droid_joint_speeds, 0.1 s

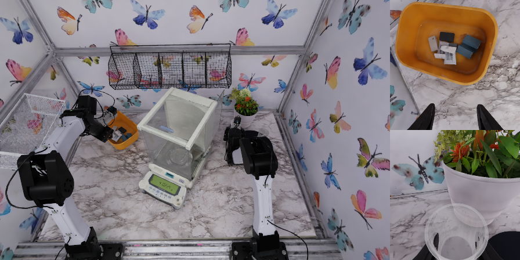R joints 7 136 67 55 19 4, 577 -286 49, 95 -21 -24, -22 -98 0, 48. L joints 4 109 95 -51 1 34, 456 336 158, 42 2 -91, -46 -86 -23, 53. Camera -122 -69 885, 63 0 -77, -1 -100 0

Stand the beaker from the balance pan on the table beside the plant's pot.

[0.00, 0.11, 0.00, 0.09, 0.00, 0.00, 0.53, 0.00, 0.00, 0.00, 0.00, 0.00, 0.00, 0.43]
